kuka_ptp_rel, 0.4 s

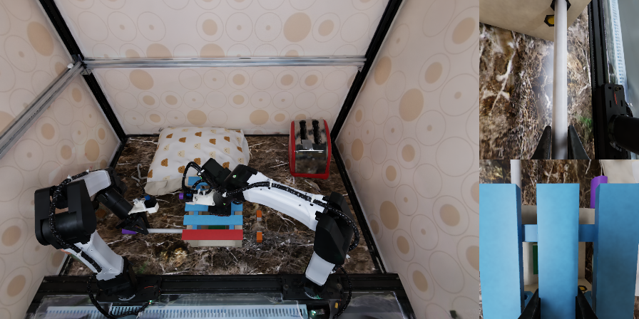R joints 56 96 84 -55 -2 -36, 219 26 179, 20 35 -92, 98 -1 21, 32. L joints 16 100 58 -83 27 107, 176 276 90, -36 -58 -74, -90 1 43, 15. Camera -151 -56 866, 64 -1 -76, -1 -100 0

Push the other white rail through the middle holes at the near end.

R: GRIP(21.5)
L: PTP_REL {A1 -0.86, A2 -0.48, A3 -0.58, A4 0.16, A5 2.00, A6 -1.36}
L: GRIP(12.0)
